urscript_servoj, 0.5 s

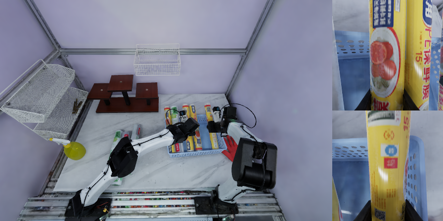R joints -14 95 59 -23 -15 -14, 398 -354 77, 53 14 -84, 9 -99 -11, 38. L joints -58 144 125 -29 -23 -53, 391 -205 77, 65 -32 -69, -8 -93 35, 38. Camera -50 -61 793, 63 -1 -78, -2 -100 0
servoj([-0.2502, 1.6645, 1.0375, -0.4055, -0.2687, -0.2385]) # right
rq_move(146) # right
servoj([-1.0198, 2.5187, 2.1903, -0.5115, -0.3945, -0.9200]) # left
rq_move(147) # left

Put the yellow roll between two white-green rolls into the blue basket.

servoj([-0.2476, 1.6533, 1.0317, -0.3868, -0.2770, -0.2407]) # right
rq_move(255) # right
servoj([-1.0199, 2.5008, 2.1905, -0.4991, -0.4098, -0.9176]) # left
rq_move(255) # left
